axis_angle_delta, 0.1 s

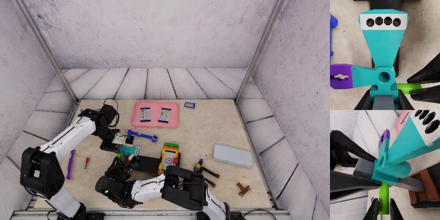R 232 158 122, 94 25 -25, -8 -54 -84, 14. L 283 156 142, -4 -29 -96, -99 17 -1, 32. Camera -133 -67 892, 66 0 -75, 0 -100 0

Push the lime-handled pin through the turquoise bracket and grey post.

right position: 0.1 -0.1 0.1; gripper: 3.0
left position: 0.0 0.0 0.0; rotation: 0.52 0.85 0.05 0.1; gripper: 4.8
